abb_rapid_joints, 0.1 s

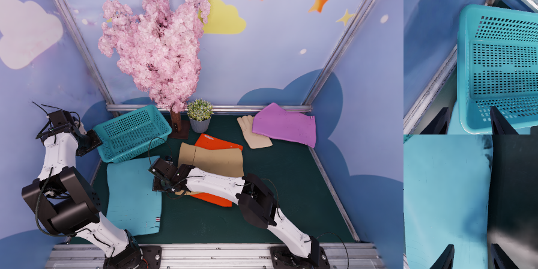R joints 64 138 118 -33 0 61, 259 243 51, 23 51 -83, 11 -86 -49, 46. L joints 33 101 89 -45 9 -6, 392 526 173, 51 14 -85, 54 -82 19, 50. Camera -53 66 793, 63 -1 -77, 0 -100 1
T_ROB_R: MoveAbsJ [64.4,138.4,118.4,-33.5,-0.5,61.1], vmax, fine, tool0;
T_ROB_R: g_MoveTo 45.6;
T_ROB_L: MoveAbsJ [32.6,101.5,88.6,-45.5,9.2,-6.3], vmax, fine, tool0;
T_ROB_L: g_MoveTo 50.4;

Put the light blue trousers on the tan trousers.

T_ROB_R: MoveAbsJ [64.4,139.6,116.2,-30.2,-0.6,61.1], vmax, fine, tool0;
T_ROB_R: g_MoveTo 44.8;
T_ROB_L: MoveAbsJ [32.6,101.5,88.6,-45.6,9.2,-6.3], vmax, fine, tool0;
T_ROB_L: g_MoveTo 51.0;
